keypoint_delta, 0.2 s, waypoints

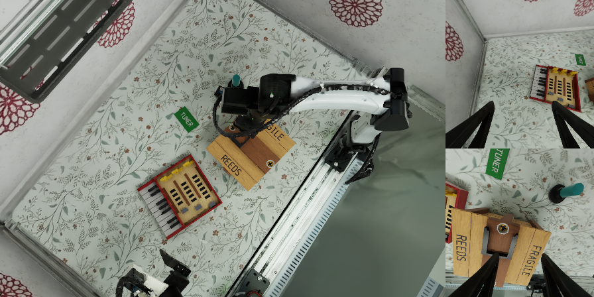R 75 825 243, -11 99 9, 51 -2 86, 64. L -173 757 -151, -57 64 51, 67 1 75, 89. Camera 985, 0 98 19, 100 0 0

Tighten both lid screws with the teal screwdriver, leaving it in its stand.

R491496541531503487481501495 L500500500503500503497500497
